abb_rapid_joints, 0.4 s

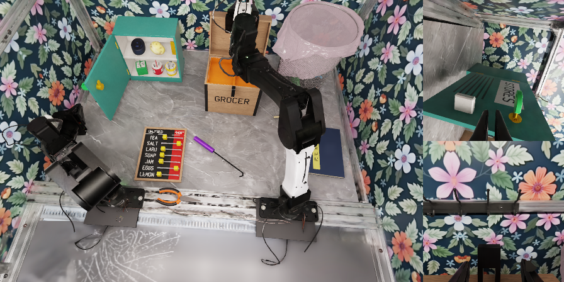R joints 28 112 95 26 32 -5, 563 -101 374, 99 -6 12, -7 -100 2, 50. L joints 53 61 15 31 49 -85, 271 456 160, 98 6 -21, 20 11 97, 8. Camera -197 -49 878, 46 3 -89, 7 -100 0
T_ROB_R: MoveAbsJ [28.1,112.5,95.2,26.5,32.1,-5.3], vmax, fine, tool0;
T_ROB_R: g_MoveTo 50.0;
T_ROB_L: MoveAbsJ [53.4,61.5,14.6,30.9,48.5,-84.8], vmax, fine, tool0;
T_ROB_L: g_MoveTo 7.5;

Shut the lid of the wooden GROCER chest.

T_ROB_R: MoveAbsJ [27.1,117.2,100.8,27.2,30.6,-5.4], vmax, fine, tool0;
T_ROB_R: g_MoveTo 50.5;
T_ROB_L: MoveAbsJ [54.1,71.1,15.8,53.3,60.0,-90.3], vmax, fine, tool0;
T_ROB_L: g_MoveTo 8.0;
